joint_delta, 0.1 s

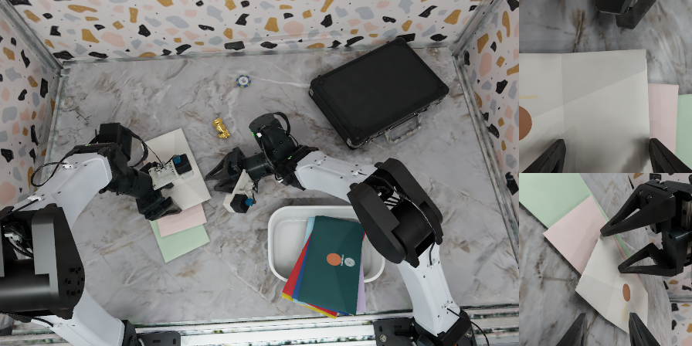R joints 37 134 86 5 -53 -99, 352 125 46, -13 90 -41, 40 43 81, 34. L joints 0 109 66 -46 29 67, 326 226 28, 0 -48 -87, -92 -34 19, 67. Camera 51 38 828, 38 -2 -93, -5 -100 0

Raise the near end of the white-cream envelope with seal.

L514605586365498518497
